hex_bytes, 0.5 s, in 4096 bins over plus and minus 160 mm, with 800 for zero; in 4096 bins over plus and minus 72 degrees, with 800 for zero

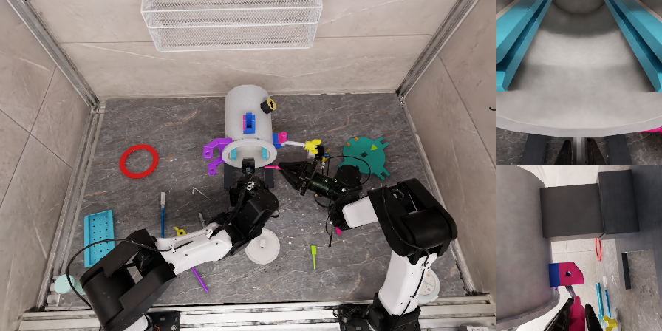R 102 733 368, -88 5 47, 1 100 -9, 13. L 4 724 339, 0 38 92, 100 -3 1, 11. Camera 838, 0 89 45, 100 0 0

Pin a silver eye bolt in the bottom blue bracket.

800800800800800800FFF801801800800800800FFF
